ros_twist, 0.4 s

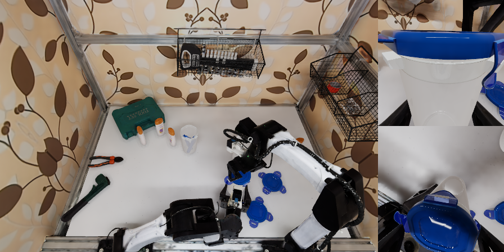R 238 -129 147, -12 21 -97, 47 -85 -24, 94. L 224 -125 65, 97 -25 3, -25 -97 6, 73. Camera -119 61 887, 63 1 -78, 0 -100 -1

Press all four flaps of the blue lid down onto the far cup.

right_twist: {linear: {x: 0.002, y: -0.005, z: -0.018}, angular: {x: -0.33, y: -0.16, z: -0.02}}
right_gripper: {position: 0.094}
left_twist: {linear: {x: -0.001, y: 0.000, z: 0.001}, angular: {x: -0.01, y: -0.01, z: -0.01}}
left_gripper: {position: 0.062}
